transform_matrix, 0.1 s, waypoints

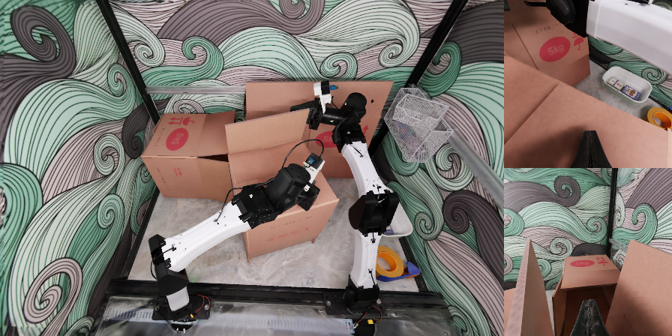R 509 -111 468, 21 97 10, 98 -22 0, 0. L 264 -141 375, 59 -68 -44, -75 -66 2, 0. Camera -110 38 911, 64 0 -77, -2 -100 -2
right matrix: -0.026 0.976 0.215 0.509 -0.100 -0.216 0.971 -0.111 0.995 0.004 0.103 0.468; gripper: 0.000
left matrix: 0.301 -0.749 0.590 0.264 -0.316 -0.663 -0.679 -0.141 0.900 0.018 -0.436 0.375; gripper: 0.000

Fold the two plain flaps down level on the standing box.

right matrix: -0.015 0.976 0.216 0.512 -0.107 -0.217 0.970 -0.111 0.994 -0.009 0.107 0.465
left matrix: 0.304 -0.739 0.601 0.266 -0.338 -0.674 -0.657 -0.135 0.891 -0.004 -0.455 0.365
